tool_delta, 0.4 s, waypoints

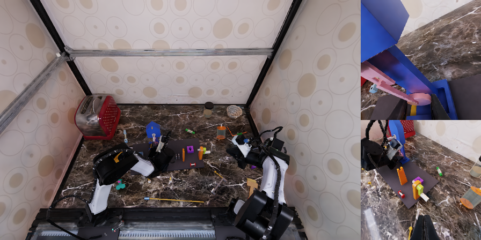R 233 680 370, -69 45 56, 63 -1 78, 0. L -144 833 494, -28 30 91, 86 49 10, 31. Camera 885, 0 77 64, 100 0 0

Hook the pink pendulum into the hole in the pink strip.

R500500500 L498501502499500500509
